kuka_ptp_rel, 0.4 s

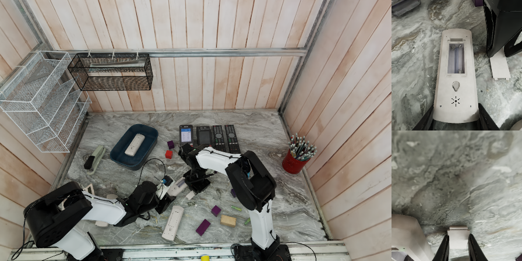R joints 39 113 76 -53 -11 86, 252 -61 17, -14 14 -98, -73 -68 1, 24. L joints -47 92 21 33 -1 -1, 240 45 13, 53 -57 -63, -73 -68 0, 48. Camera -138 -68 891, 64 -1 -77, -2 -100 -1

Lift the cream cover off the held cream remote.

R: PTP_REL {A1 -0.24, A2 -0.26, A3 -0.34, A4 0.33, A5 0.04, A6 -0.18}
R: GRIP(38.9)
L: GRIP(41.5)
